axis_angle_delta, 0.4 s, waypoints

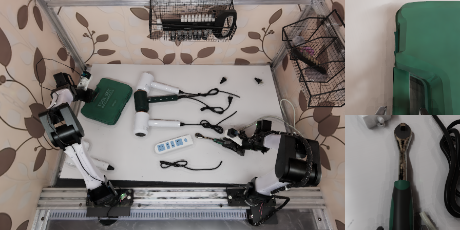R 246 -224 23, 27 76 -60, 94 -33 0, 28. L 521 464 55, 59 -24 -77, -37 -93 1, 27. Camera -91 20 946, 47 1 -88, 0 -100 -2

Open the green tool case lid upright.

right position: 0.3 0.9 -0.9; rotation: -0.35 0.03 -0.94 1.2; gripper: 2.8
left position: 1.5 -0.2 -0.7; rotation: 0.80 -0.41 0.43 1.5; gripper: 2.7
